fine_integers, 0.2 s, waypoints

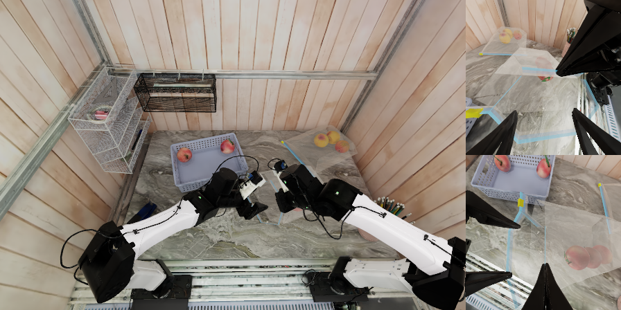R 234 -104 235, 53 24 -81, 42 -91 0, 1. L 237 -32 208, 25 -84 -48, -93 -35 13, 81. Camera -117 72 882, 63 -2 -77, -2 -100 1
23355,-10373,23518,-28106,-6117,-8993,99,23677,-3168,20763,18930,-12027,10119,8092

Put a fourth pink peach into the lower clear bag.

23349,-10468,23485,-28173,-6246,-8968,0,24321,847,22097,18926,-12053,10135,8164
